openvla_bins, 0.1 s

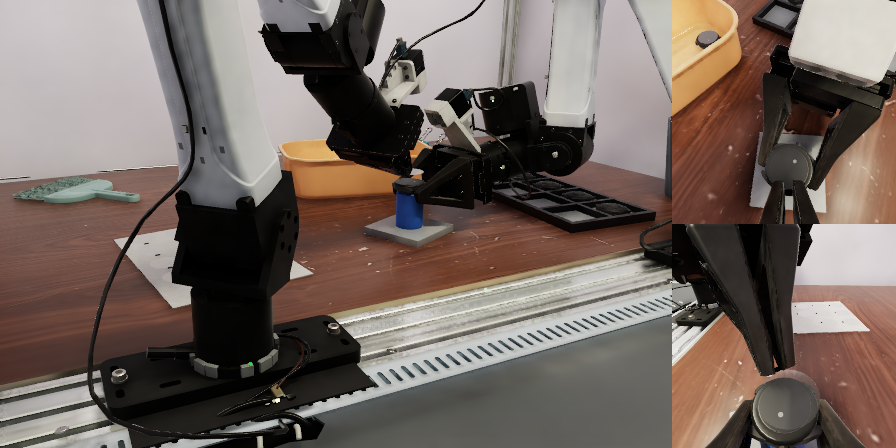R 98 -43 792, -86 31 -41, -49 -26 83, 40. L 80 -72 761, 45 43 78, 80 19 -57, 6. Camera 266, 0 -95 -32

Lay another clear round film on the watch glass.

128 128 128 128 128 128 96 128 130 129 127 128 129 4
